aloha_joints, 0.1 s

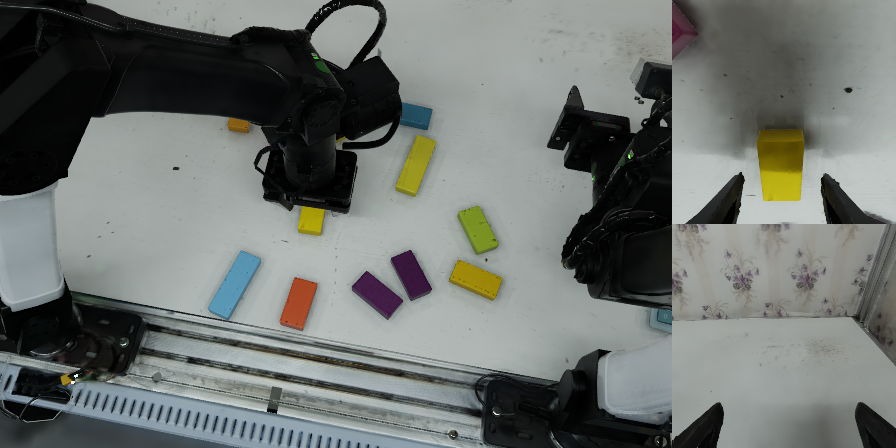R joints -2 89 13 64 3 0, 363 -306 130, 98 -3 -18, -3 -100 0, 91. L joints -52 112 73 -51 1 -51, 216 34 30, -1 0 -100, 1 -100 0, 54. Camera -131 -61 720, 43 8 -90, 18 -98 0
[-0.905, 1.947, 1.269, -0.891, 0.023, -0.895, 0.59, -0.028, 1.545, 0.222, 1.116, 0.044, 0.004, 1.00]

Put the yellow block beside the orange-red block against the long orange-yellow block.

[-0.906, 1.973, 1.256, -0.855, 0.020, -0.901, 0.59, -0.028, 1.545, 0.222, 1.116, 0.044, 0.004, 1.00]
